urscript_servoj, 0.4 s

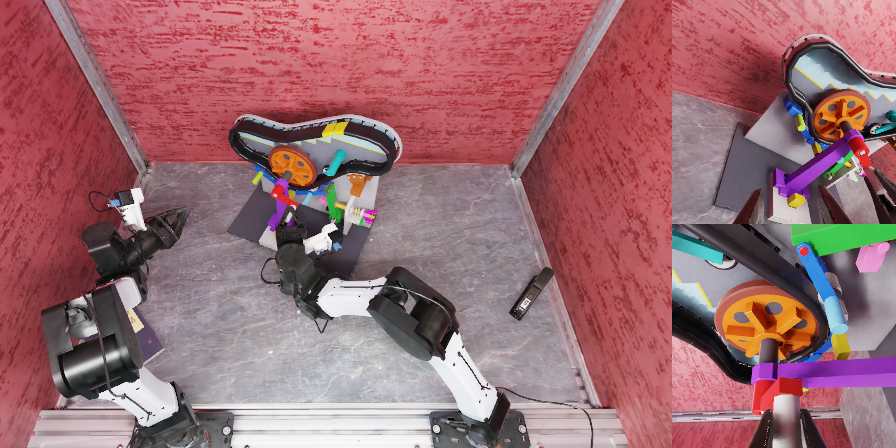R joints 56 131 82 49 50 93, 434 101 180, 99 10 1, 0 3 -100, 16. L joints 26 94 41 44 56 -33, 419 346 202, 84 -54 -9, -36 -67 65, 35. Camera -132 21 962, 57 -3 -82, -1 -100 3
servoj([0.9718, 2.2888, 1.4240, 0.8611, 0.8704, 1.6157]) # right
rq_move(211) # right
servoj([0.4483, 1.6376, 0.7086, 0.7718, 0.9860, -0.5842]) # left
rq_move(158) # left

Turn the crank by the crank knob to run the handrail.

servoj([0.9791, 2.3572, 1.4277, 0.8469, 0.8622, 1.6141]) # right
rq_move(222) # right
rq_move(159) # left
